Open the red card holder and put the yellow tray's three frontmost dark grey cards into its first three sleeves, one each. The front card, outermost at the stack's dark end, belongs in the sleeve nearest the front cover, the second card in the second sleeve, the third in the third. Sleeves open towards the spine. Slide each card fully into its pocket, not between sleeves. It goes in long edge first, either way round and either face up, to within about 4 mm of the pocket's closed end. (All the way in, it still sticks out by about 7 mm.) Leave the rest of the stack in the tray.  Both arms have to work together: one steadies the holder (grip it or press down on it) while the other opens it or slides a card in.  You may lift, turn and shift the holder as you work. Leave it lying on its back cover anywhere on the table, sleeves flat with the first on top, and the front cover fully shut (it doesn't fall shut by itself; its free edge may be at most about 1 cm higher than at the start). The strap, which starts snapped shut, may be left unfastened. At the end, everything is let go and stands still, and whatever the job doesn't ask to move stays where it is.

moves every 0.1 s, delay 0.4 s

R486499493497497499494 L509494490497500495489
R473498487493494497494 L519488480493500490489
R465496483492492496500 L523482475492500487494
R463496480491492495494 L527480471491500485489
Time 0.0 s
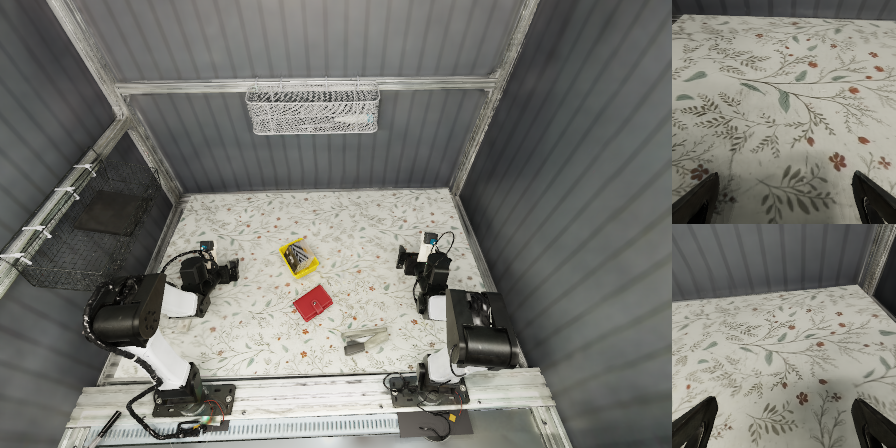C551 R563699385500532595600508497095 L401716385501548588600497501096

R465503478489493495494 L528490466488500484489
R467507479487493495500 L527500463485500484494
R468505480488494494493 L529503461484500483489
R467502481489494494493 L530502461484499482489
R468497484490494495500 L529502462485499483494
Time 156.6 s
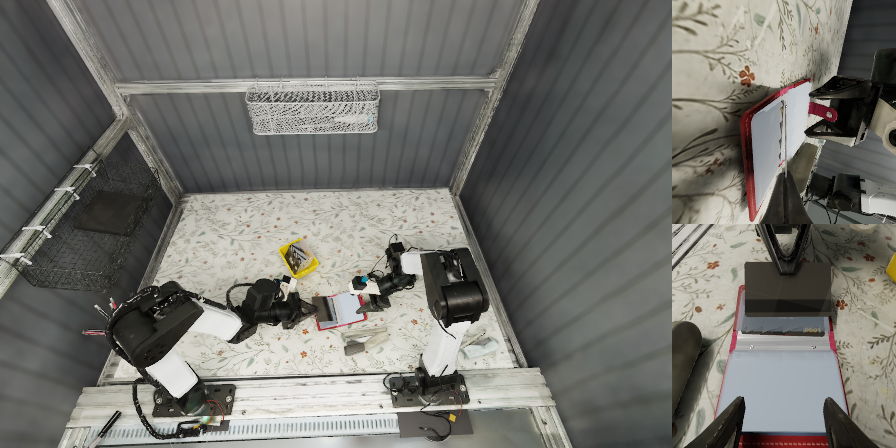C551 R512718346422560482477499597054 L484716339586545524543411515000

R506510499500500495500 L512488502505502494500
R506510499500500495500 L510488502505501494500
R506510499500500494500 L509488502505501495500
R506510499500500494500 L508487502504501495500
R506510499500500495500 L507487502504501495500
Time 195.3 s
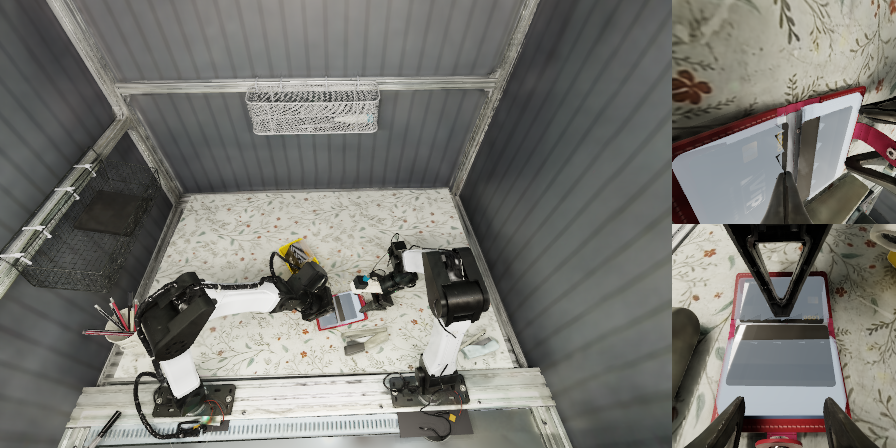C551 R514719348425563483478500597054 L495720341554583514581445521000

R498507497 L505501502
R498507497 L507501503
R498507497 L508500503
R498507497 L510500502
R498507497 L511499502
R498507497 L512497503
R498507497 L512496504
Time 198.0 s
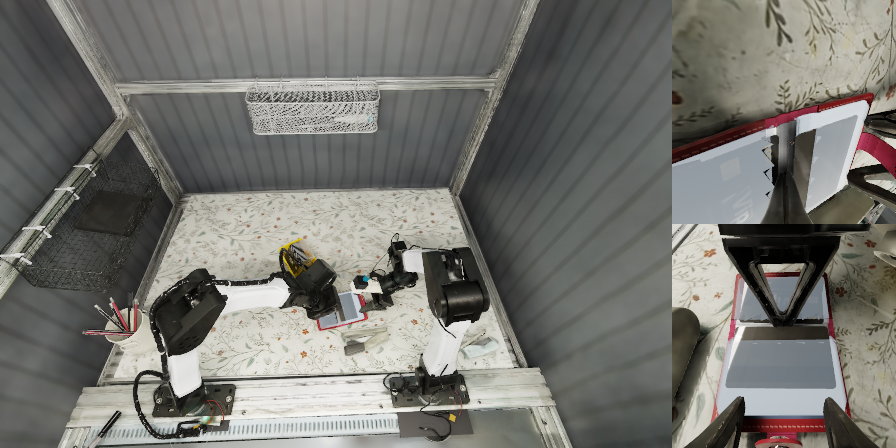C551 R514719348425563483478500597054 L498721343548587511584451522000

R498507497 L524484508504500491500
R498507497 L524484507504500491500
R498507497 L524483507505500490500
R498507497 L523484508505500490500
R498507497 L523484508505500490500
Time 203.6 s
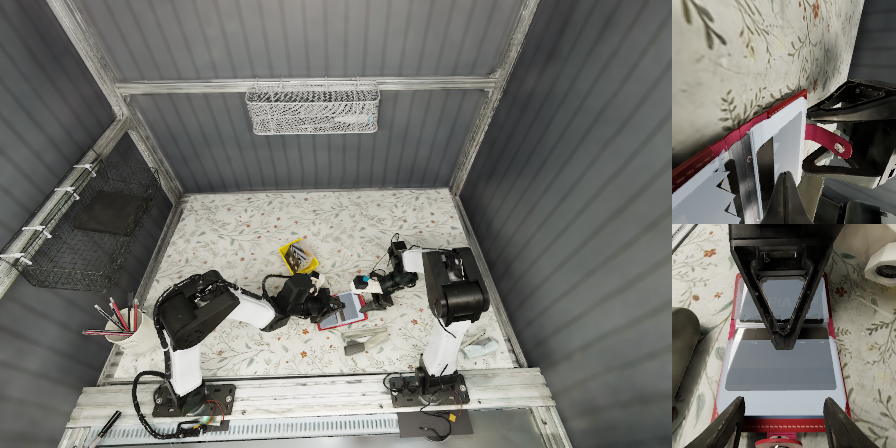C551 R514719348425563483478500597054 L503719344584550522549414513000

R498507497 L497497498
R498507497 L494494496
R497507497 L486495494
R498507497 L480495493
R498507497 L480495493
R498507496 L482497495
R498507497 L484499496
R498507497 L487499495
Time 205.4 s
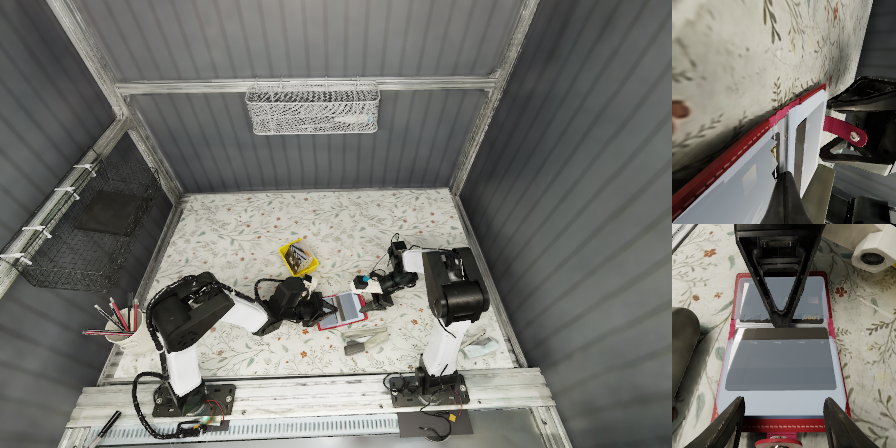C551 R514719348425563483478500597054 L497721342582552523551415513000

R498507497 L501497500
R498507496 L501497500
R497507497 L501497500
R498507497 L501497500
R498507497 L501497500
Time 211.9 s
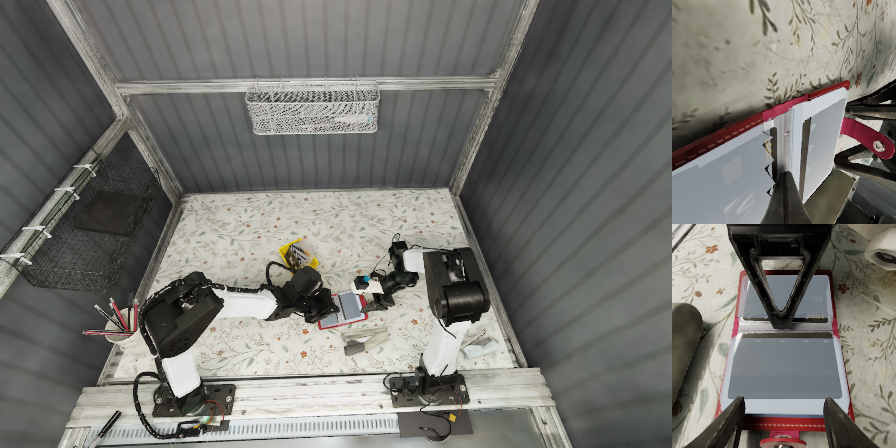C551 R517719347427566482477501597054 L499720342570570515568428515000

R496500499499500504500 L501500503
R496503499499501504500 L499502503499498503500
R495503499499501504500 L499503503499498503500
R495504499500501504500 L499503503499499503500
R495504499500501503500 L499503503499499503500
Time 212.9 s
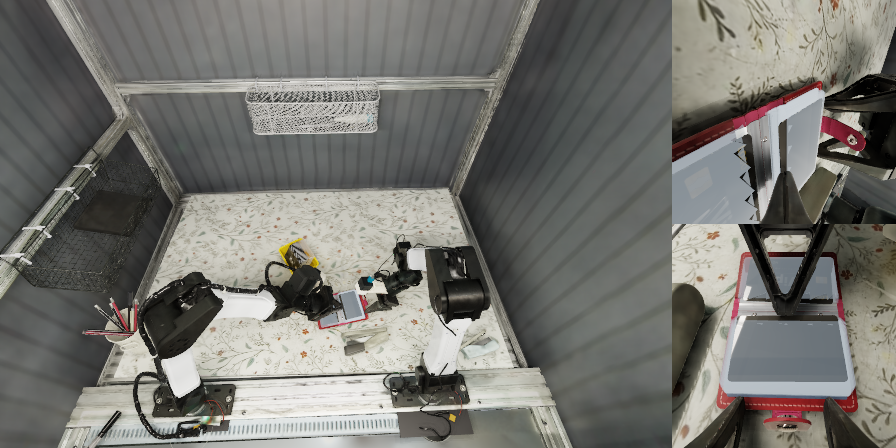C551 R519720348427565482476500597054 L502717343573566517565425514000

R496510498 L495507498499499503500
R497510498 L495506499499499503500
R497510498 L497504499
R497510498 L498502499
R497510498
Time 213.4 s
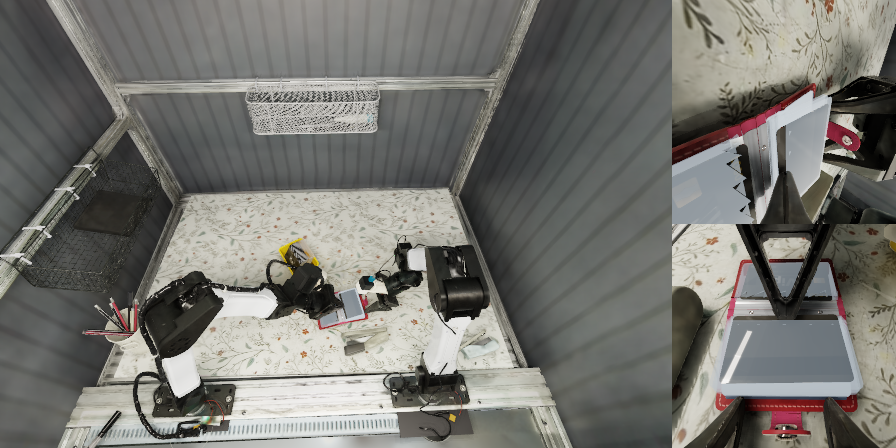C551 R518720348425563482477500597054 L502717344572567517566426515000

R497510498
R499505499
R502499499
R505494500
R508489501
R509483501
R507477501
R503477499
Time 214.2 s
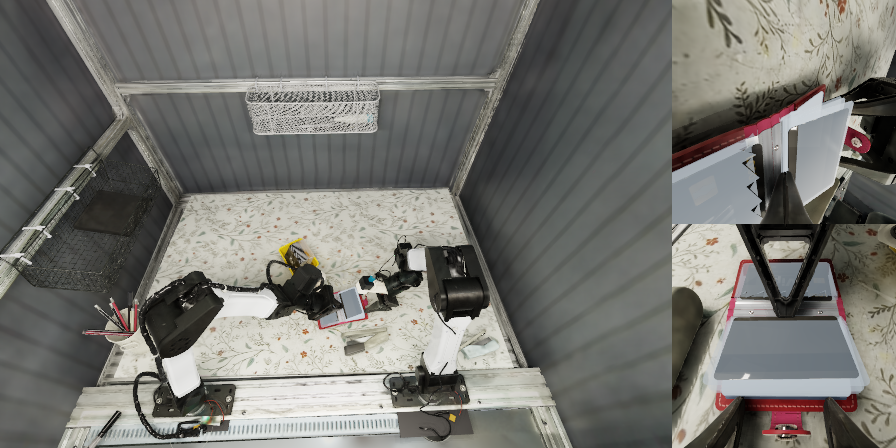C551 R519720348425564482477500597054 L501718344571569517567427516000

R498476497501501497500 L501500499
R496475497502501494500
R494475497503501491500 L502499500
R494480496501502494500 L502499500
R493484497500502492500 L502499500
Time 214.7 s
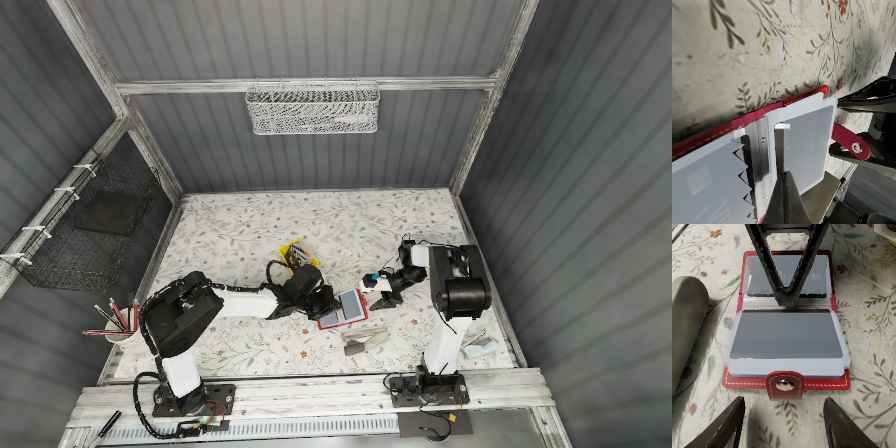C551 R522719349428567482476501597054 L501719343570569517567428516000

R492485498500503491500 L503499501
R489484498501503489500 L503499501
R491483499502503490500 L503499501
R493485501502504492500 L503499501
R496487502501504496500 L503498502
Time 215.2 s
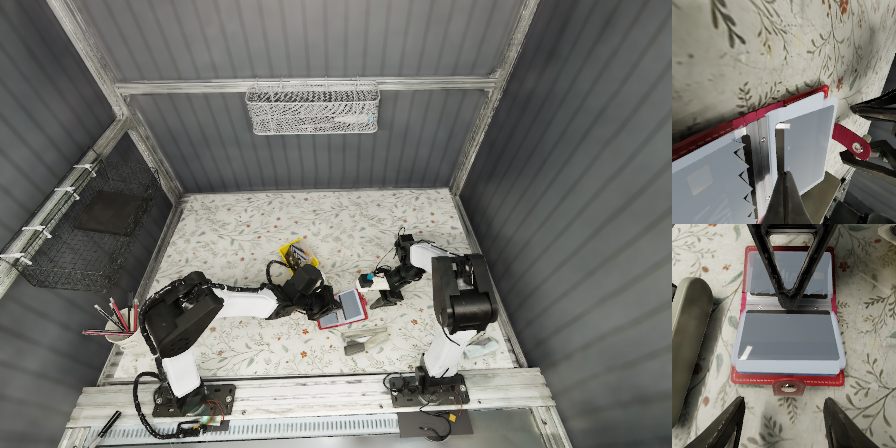C551 R522715348438576484475500597054 L501719343570569517567428516000

R496488502501504499500 L503497502
R496487502501503502500 L503497502
R494486502501502503500 L503496502
R493486501502502503500 L502497502
R494487501502501503500 L501498501
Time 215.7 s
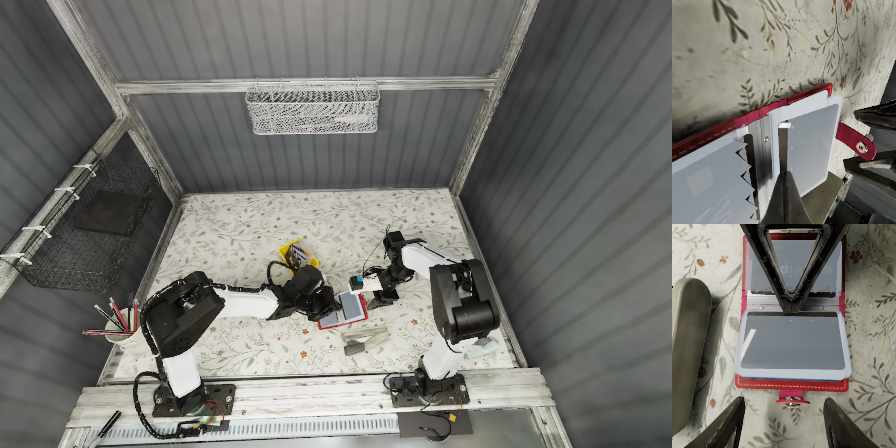C551 R521715347447584485475502597054 L501719343570570516568428516000

R494490500501501503500
R496495499499500503500
R497498499499500503500
R497499499
hold
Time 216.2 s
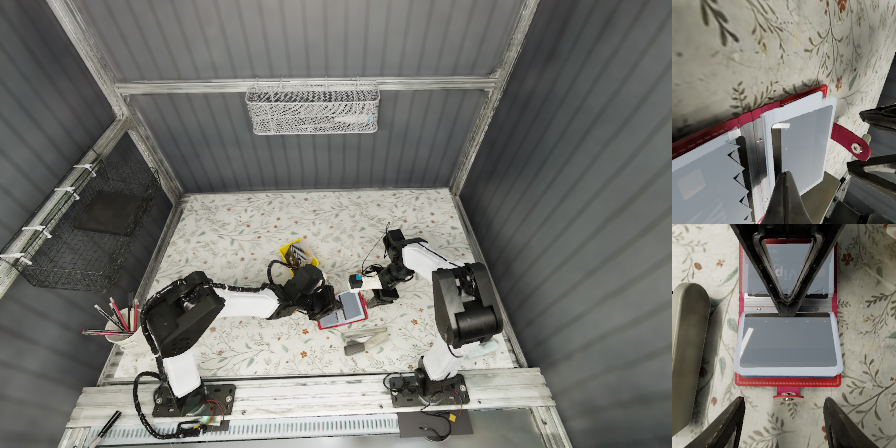C551 R520711348447584488477499597054 L502719343571569517567428516000

hold
hold
hold
R501502500
R501502500
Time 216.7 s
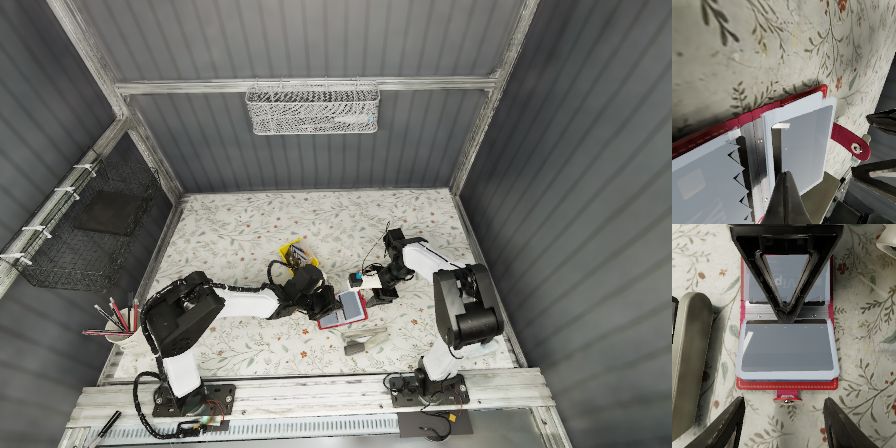C551 R519711348445583488477500597054 L502719343571569517567428516000

R501502500
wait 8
L501500500
L502501501
R500502499 L502503501
L501505500
L500509500
L500510499
L500511499
L499510499
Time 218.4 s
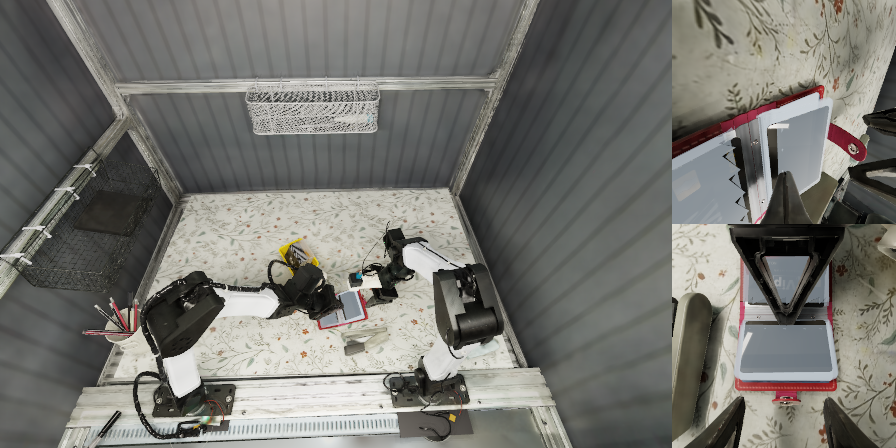C551 R519711348445582488477499597054 L502718344571569517567427516000

L498510498
L497511498
L496513497
L496514496
L495514496
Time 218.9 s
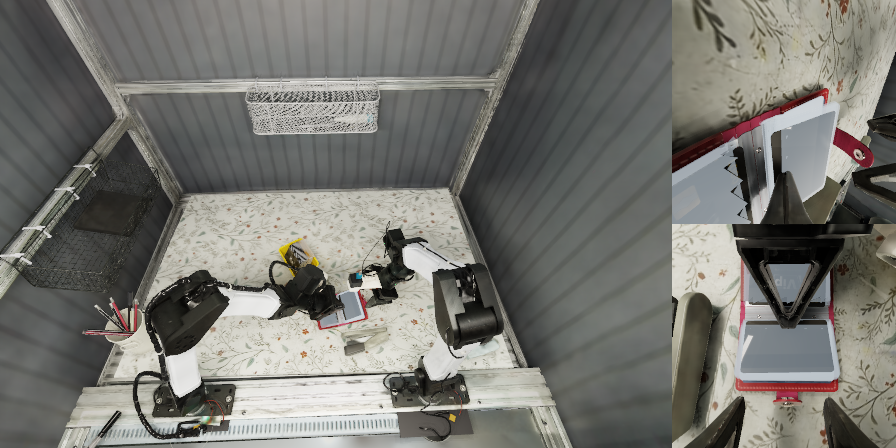C551 R519711348445582487477499597054 L503720344571568517566427515000

L494514495
L494514495
L493514495498500502500
L493514495498500502500
L493514494498500503500
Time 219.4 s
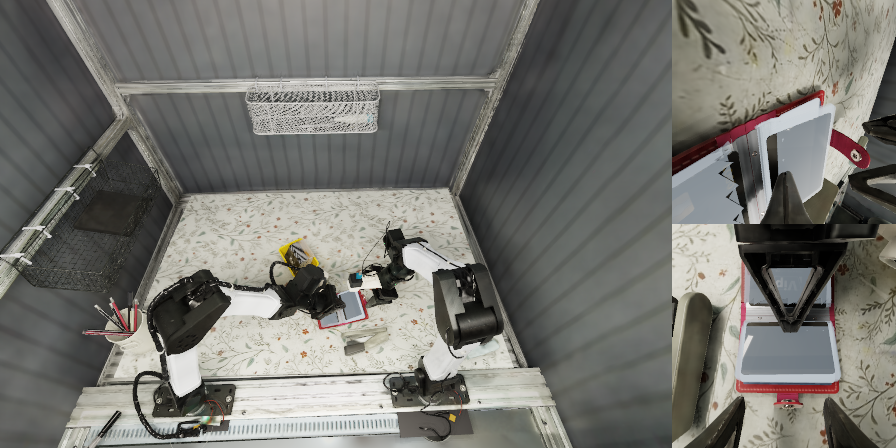C551 R519711348445582487477499597054 L504719345572567518565426515000

L494514494498500504500
L493514495497500504500
L493514495497500504500
L496508496497500504500
L498502497497500504500
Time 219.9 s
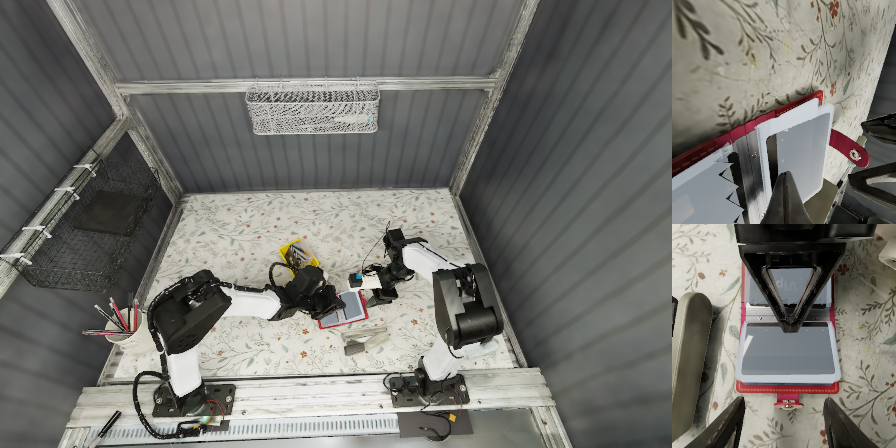C551 R519711348445582487477499597054 L504720345573566519564424514000

L498498497497500504500
L498494497497500504500
L497494497497500504500
L495494497498500503500
L495495497
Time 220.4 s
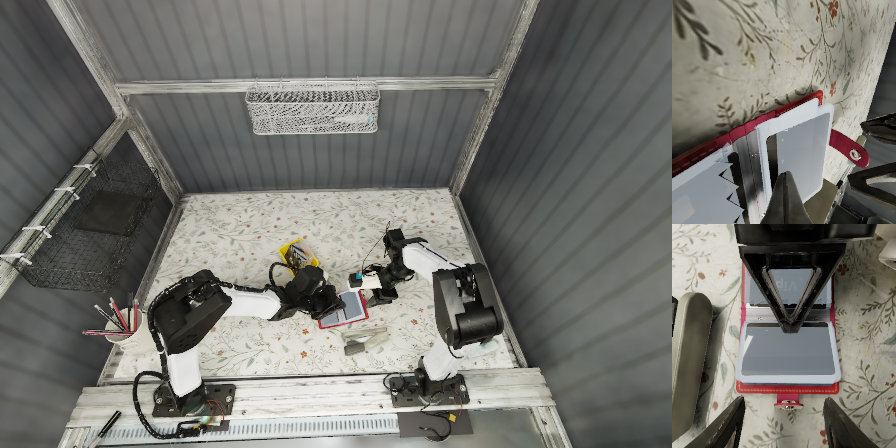C551 R519711348445582487477499597054 L504720345573566518564425514000

L494496496
L494497496
L494497496
L494497496
L494497496
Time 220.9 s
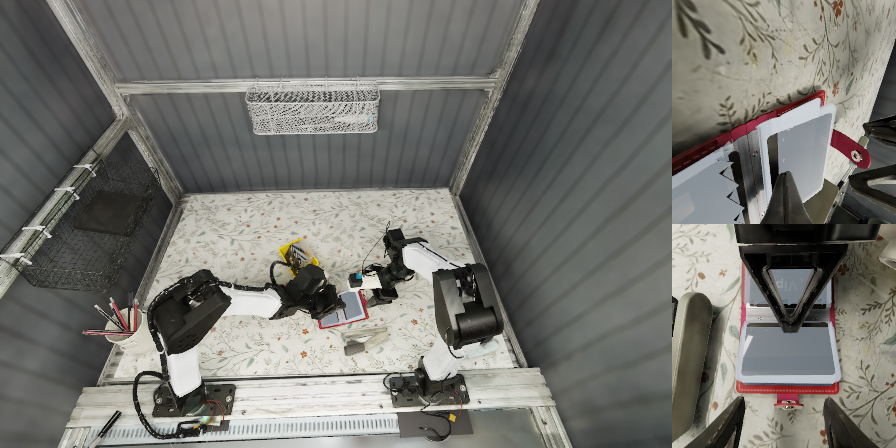C551 R519711348445582487477499597054 L503720345572567518566426515000

L494497496
L495497497
L497497498
L500496501
L503493503
L504492504502500497500
L504493503502500498500
L504494503
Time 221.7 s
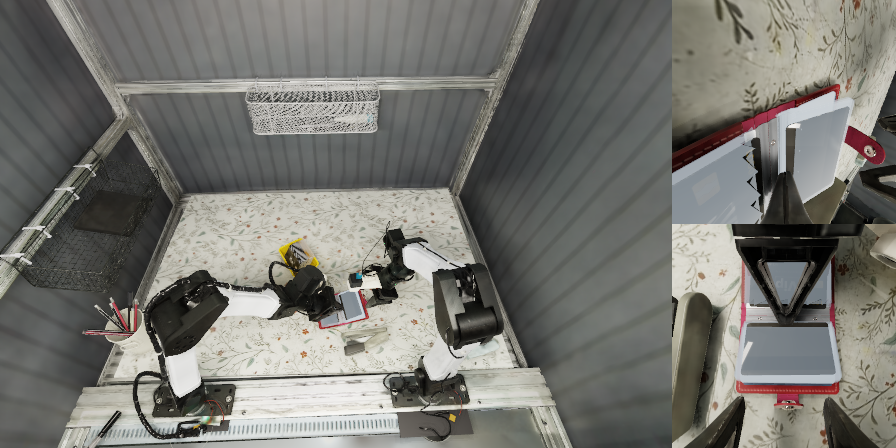C551 R519711348445582487477499597054 L501721343569571515568429517000

L504495503
L503496503
L504496503
L504496503
L503496503
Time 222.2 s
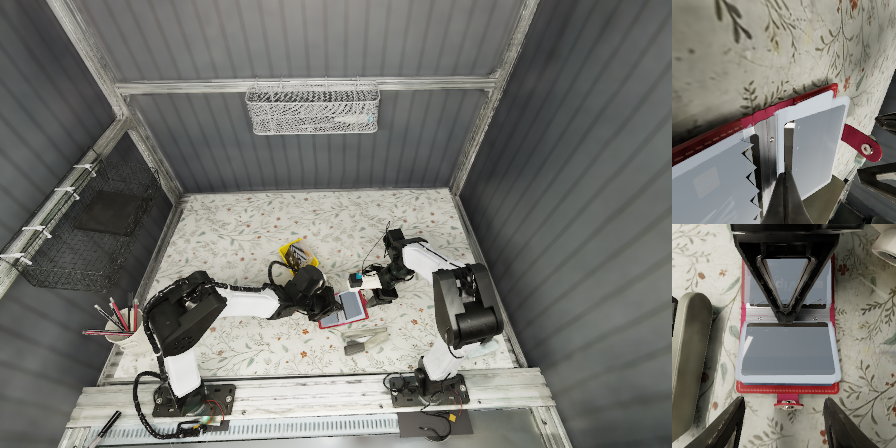C551 R519711348445582487477499597054 L501720343570570516568428517000

L503496503
L503496502
L503497501
L501499501
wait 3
L500502499
L500504500
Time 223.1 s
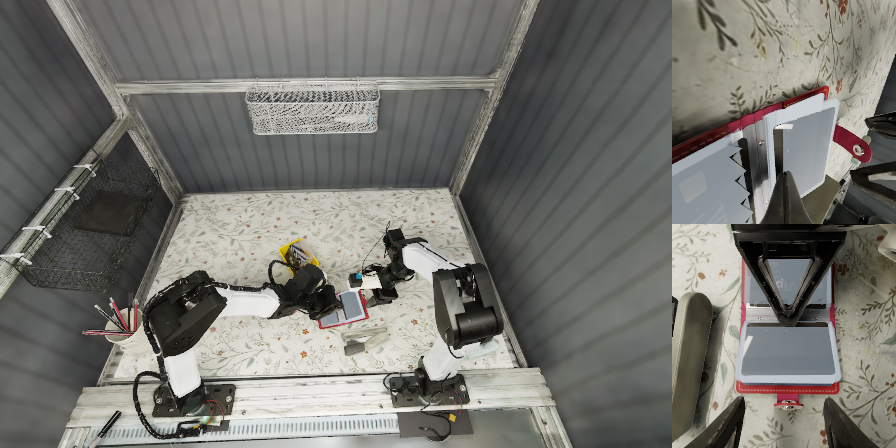C551 R519711348445582487477499597054 L502719344571569517567427516000

L499505500
L499507499
L498509498
L496512497
L495515497
L494517496
L492520495498501503500
L491523493497501503500
L491525492497501504500
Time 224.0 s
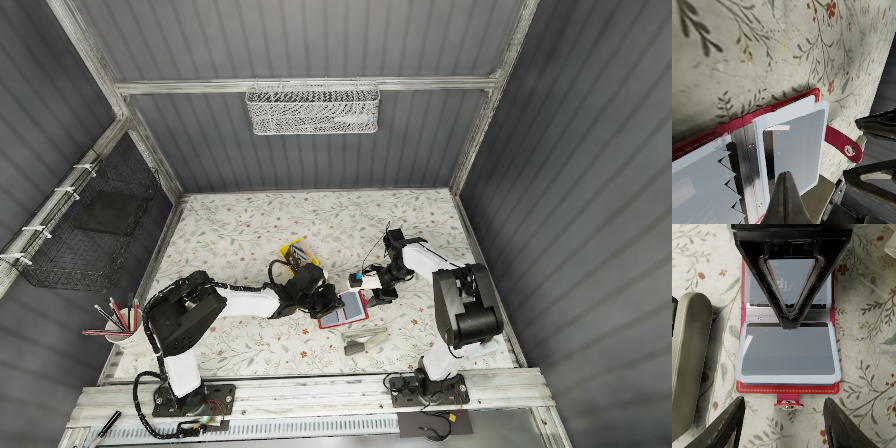C551 R519711348445582487477499597054 L503718345572567518565426514000

L491525493496500504500
L491524493496500504500
L491524493496500504500
L491524493496500505500
L491523493496500505500
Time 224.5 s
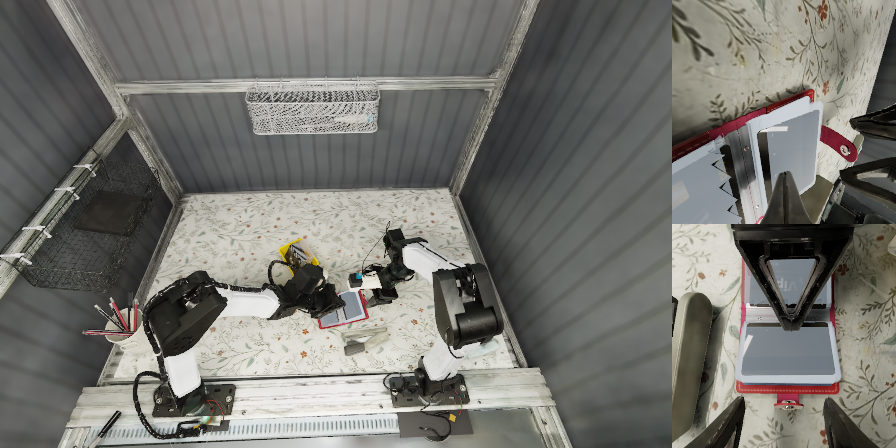C551 R519711348445582487477499597054 L504718345573565519564424513000

L492520494496500504500
L494514495497500503500
L493514495497500504500
L494513495497500504500
L494513495496500504500
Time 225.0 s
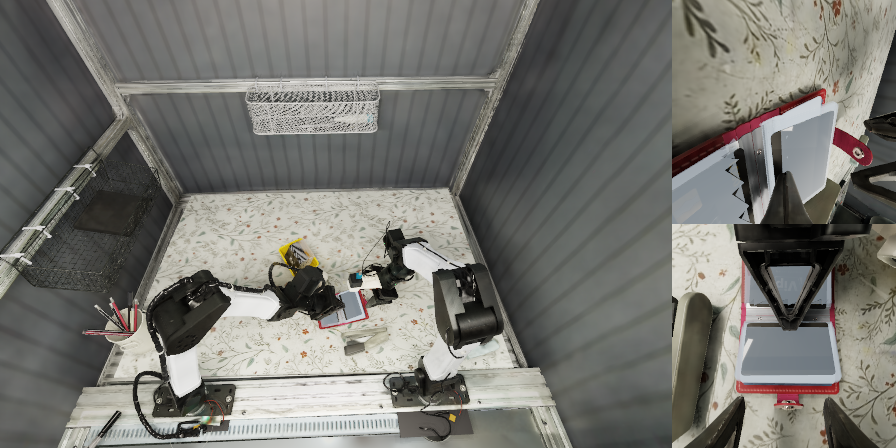C551 R519711348445582487477499597054 L503720345573566519564425513000

L494513495496500504500
L492513495497500504500
L491514494497500505500
L490514494497500505500
L489515493496500505500
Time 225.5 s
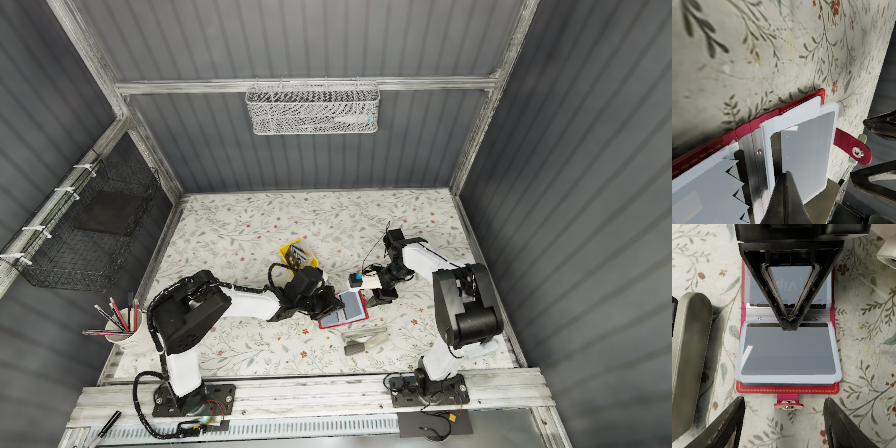C551 R519711348445582487477499597054 L503720345574565518564424513000

L488515493496500505500
L487515493496500505500
L488515493496500506500
L491512494497500505500
L492509496497500505500
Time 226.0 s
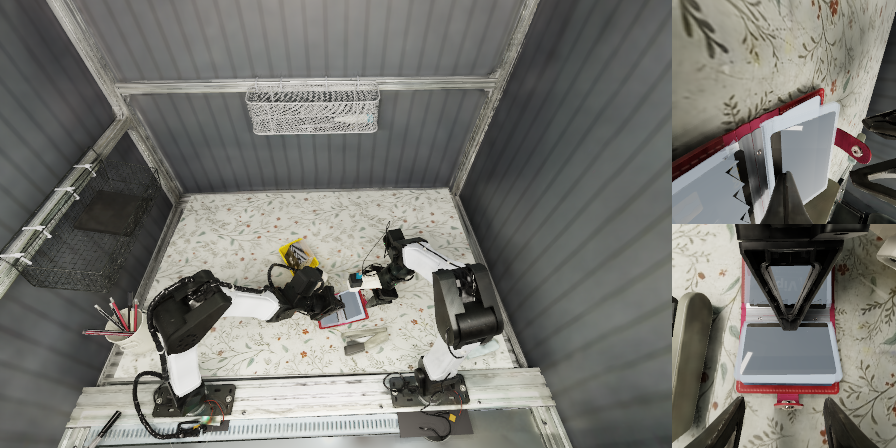C551 R519711348445582487477499597054 L503720345574564519563423512000

L492509496497500505500
L493509495497500504500
L493509495497499504500
L493509495497499504500
L493509496497499504500
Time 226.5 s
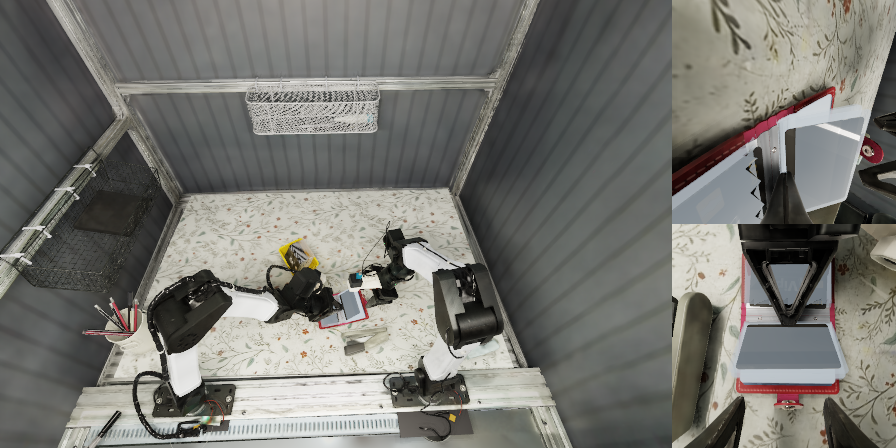C551 R519711348445583487477499597054 L502722344574565518564424513000

L495508497497499504500
L498507498497499504500
L501507499497499503500
L502507499497499503500
L504507500498499503500
L505507500498499503500
L504508500498499502500
L503508501
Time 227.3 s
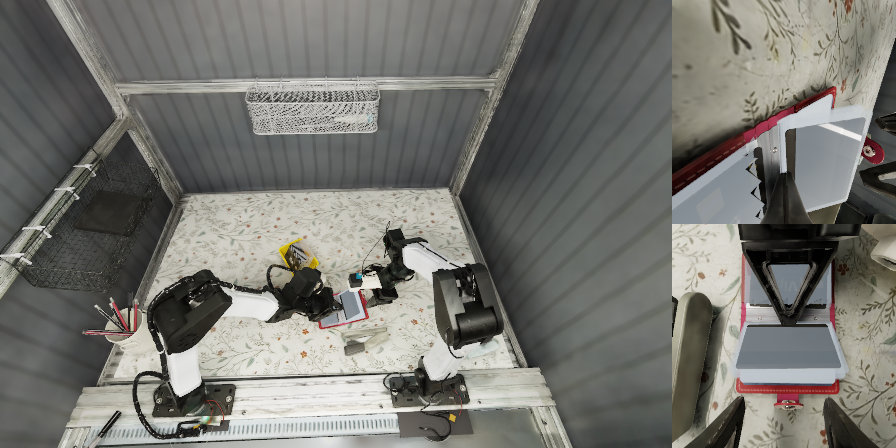C551 R519711348445583487477499597054 L502722344573566517565425513000

L503508501
L503508501
L503508501
L503508501
L503508501
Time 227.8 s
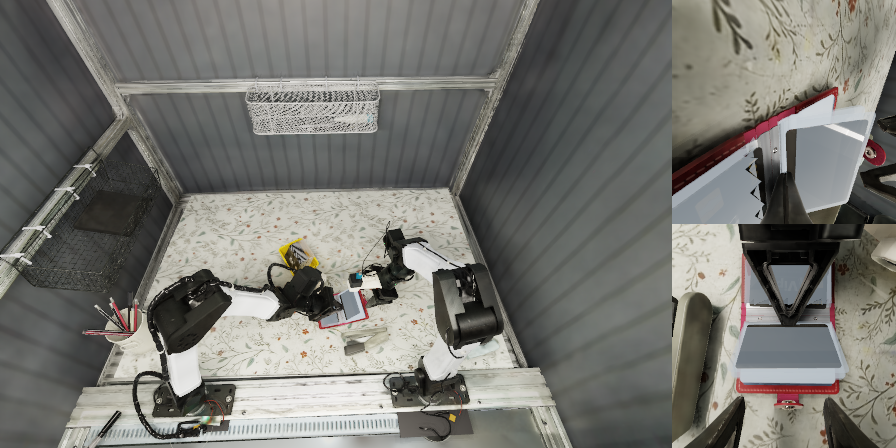C551 R519711348445583487477499597054 L502722344572567517566426514000

L503508501
R497500500 L503508501
R494501499 L503508501
R494501500 L504508501
R492502499 L503508501
R492502499 L503508501
R493502499 L503508501
R496502500 L503508501
R498501500 L503508501
L503508501
L503508501
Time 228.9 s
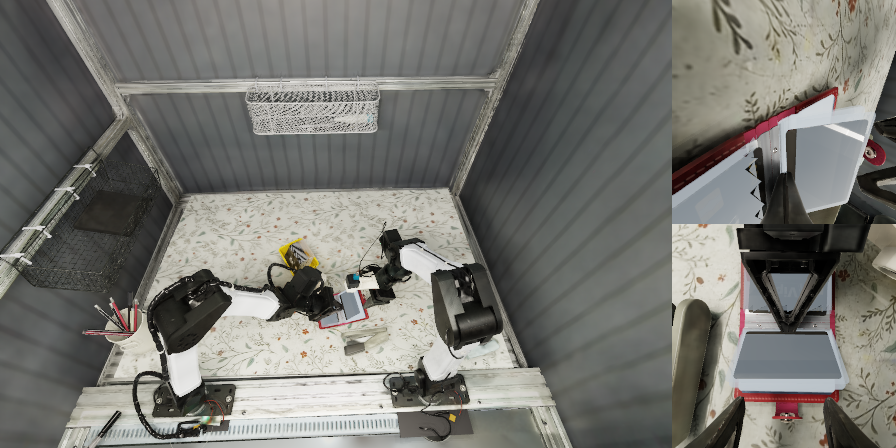C551 R516711347445582487476499597054 L502722344572567517566426514000

L503508501
L503508501
L503508501
L503508501
L503508501
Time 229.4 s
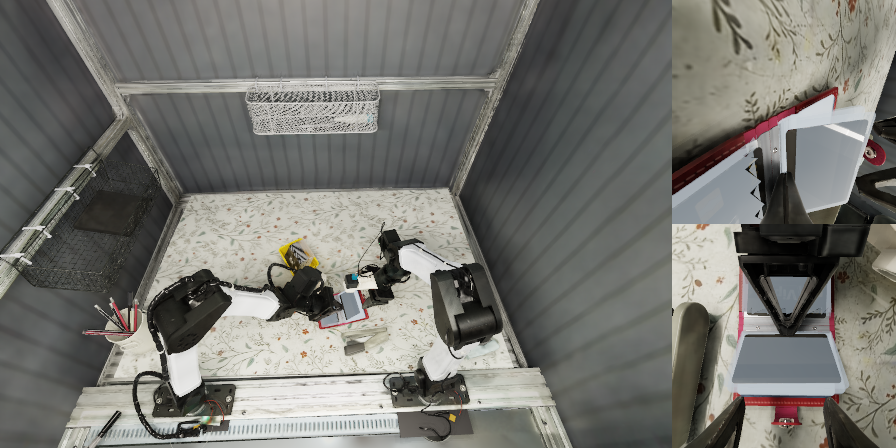C551 R516712347445582488477499597054 L502722344572567517566426514000

L503508501
R500503500 L503508501
R500505500 L503508501
R500507500 L503508501
R499508501 L503508501
R499505501 L503508501
R499503502 L503508501
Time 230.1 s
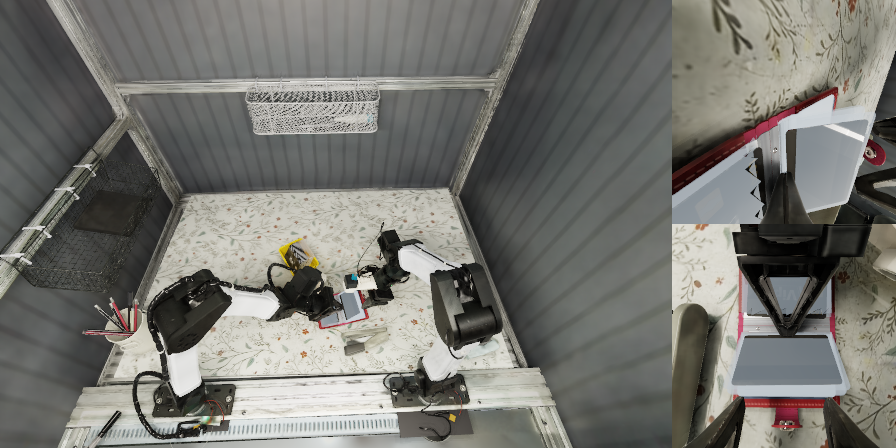C551 R516713347445583487477500597054 L502722344572567517566426514000

L503508501
L503508501
L503508501
L503508501
L503508501
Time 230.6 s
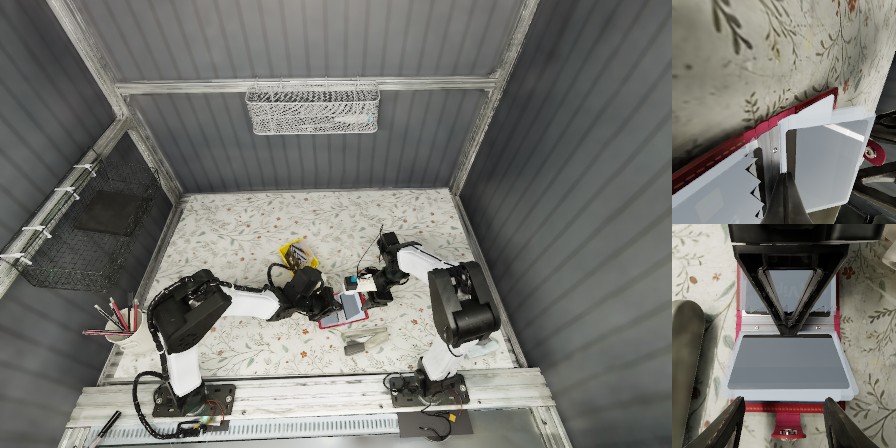C551 R516714347445583487477500597054 L502722344572567517566426514000

L503508501
L503508501
L503508501
R498499500 L503508501
R495499499499500502500 L503508501
R493497499499500504500 L503508501
R491496498499500506500 L503508501
R489494498498500507500 L503508501
R487492497498500509500 L503508501
R486491496497500511500 L503508501
R485489496497500513500 L503508501
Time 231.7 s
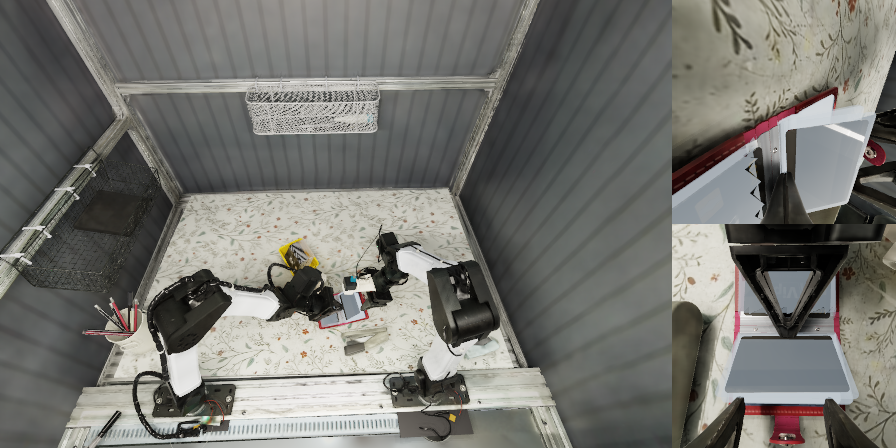C551 R515714347445582487477500597054 L502722344572567517566426514000

R485490496497500513500 L503508501
R486490495496500514500 L503508501
R488492496497500511500 L503508501
R491493497498500509500 L503508501
R494494498499500506500 L503508501
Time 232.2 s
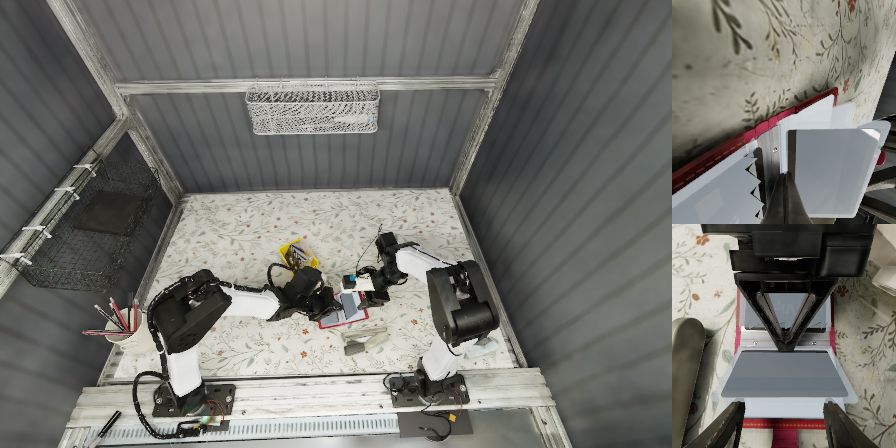C551 R512713347438577486477499597054 L502722344572567517566426514000

R495495499499500505500 L503508501
R496495499499501505500 L503508501
R496495499499501505500 L503508501
R497496499499500504500 L503508501
R498497499 L503508501
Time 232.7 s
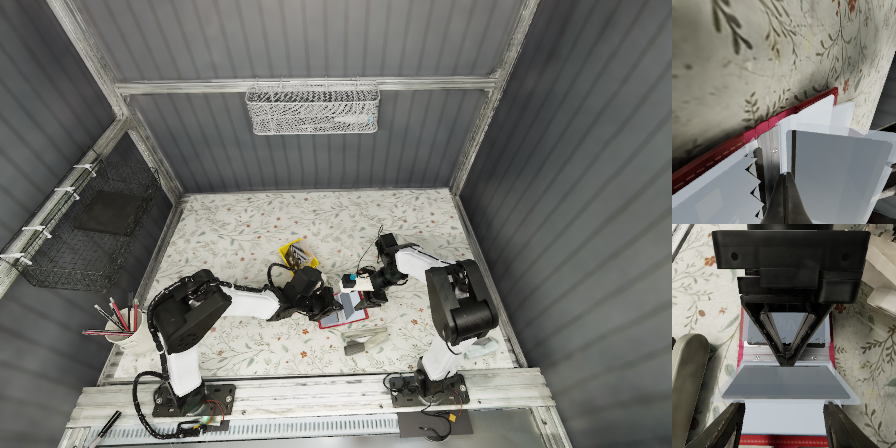C551 R510712346434573485477500597054 L502722344572567517566426514000

R499497500 L503508501
L503508501
L503508501
L503508501
L503508501
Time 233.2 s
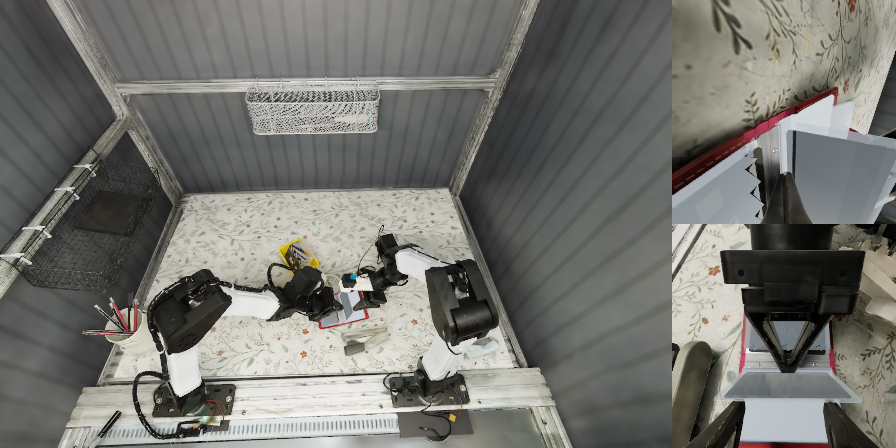C551 R509711346431570484477500597054 L502722344572567517566426514000

L502503501
L500498500
L499492500
L499486500
L497479498
L495474497
L492470497
L490465498504500494500
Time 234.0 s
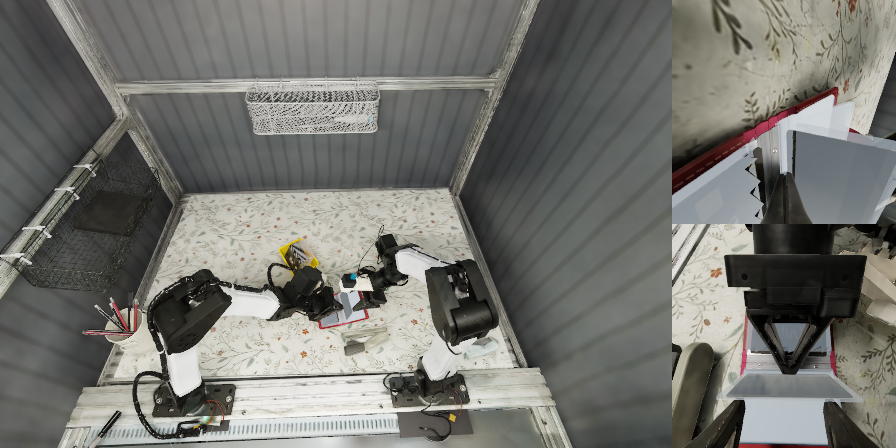C551 R509711345431570483477500597054 L501722344571568516567427515000

R499499502500501501500 L483459502504499496500
R498498501500501502500 L478453506504498498500
R497497501499501503500 L481450509505497499500
R495496500499501505500 L480450516504497502500
R492495500499500506500 L480452523503496505500
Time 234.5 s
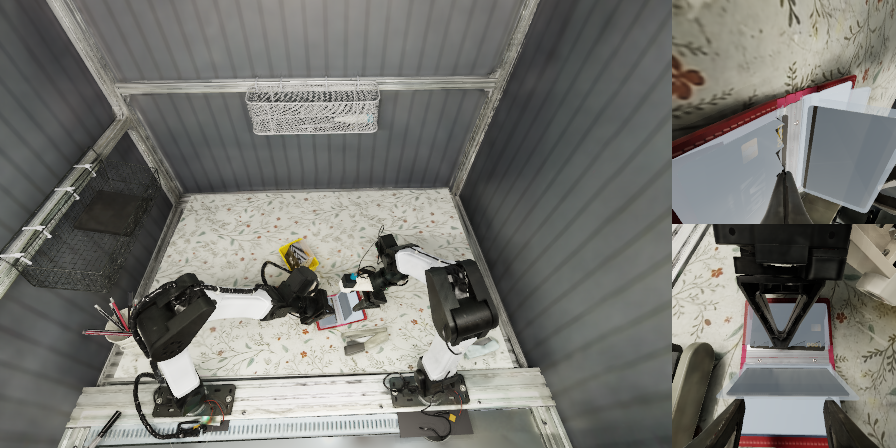C551 R509711345431570483477500597054 L491719339564576512573435521000

R492495499499500506500 L484454528504496505500
R491495499499501505500 L485454534504496506509
R489496499499501505500 L484457536503496508509
R489496499499501504500 L487460537504497507508
R488497498499501503500 L487469541503496509510
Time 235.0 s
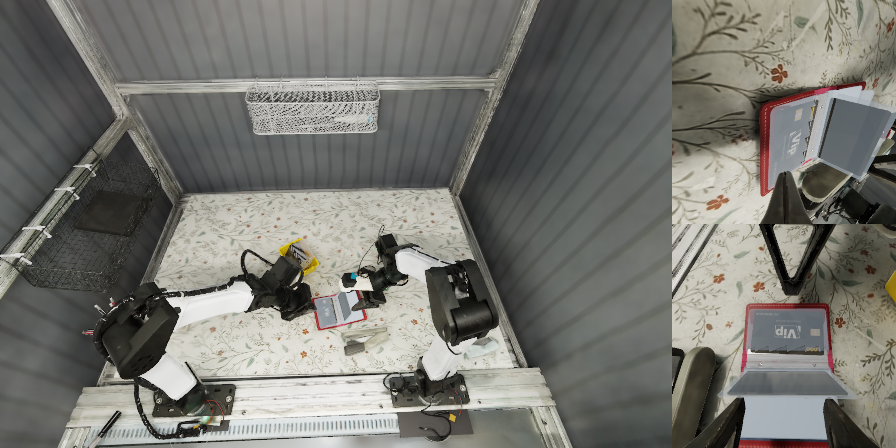C551 R508710345428568482476500597054 L479711342553584511579446529000

R487497497 L486477540500496511510
R488497497 L488479540501496511505
R488497497 L489478544502496511510
R488497497 L488479545502496512509
R488498497 L490481545502496511505
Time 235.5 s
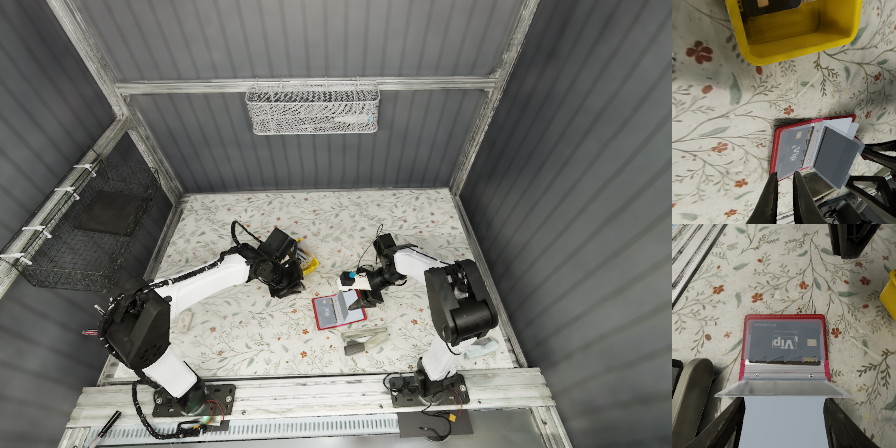C551 R505709345427566482477500597054 L470703353538592509585462537017

R489498496 L488486546502495512506
R491499497 L488489543501495512506
R493499496 L490490541502495511500
R495499496 L493490531503497507500
R496499496 L495494524503497506500
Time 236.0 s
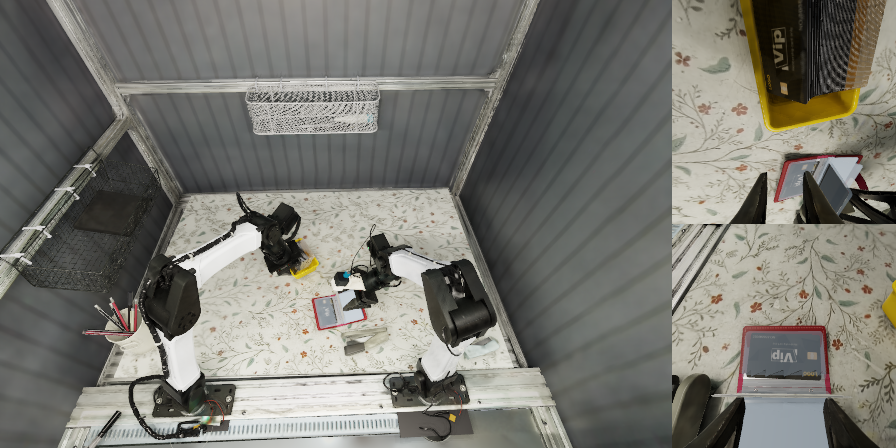C551 R501708345426565482477501597054 L464701368519598505588480543029

R496499496 L498496521504497505500
R497499496 L501498523505497504500
R497499496 L501499522506497504500
R497499496 L502496522506497502500
R497499496 L503494522507497502500
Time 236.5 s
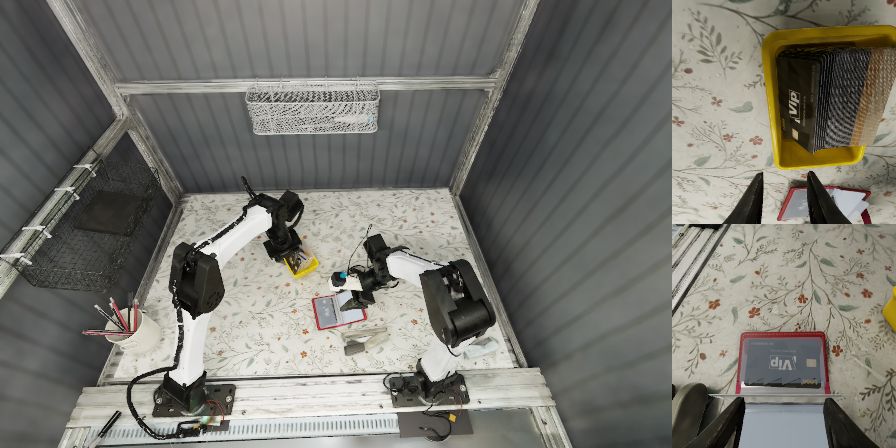C551 R499709344426565482477501597054 L460703377504600499588497547032

R498499497 L504494522507496501500
R498499499 L503495521507496501500
L503496521507496501500
L504493519507496500500
L505491518508497498500
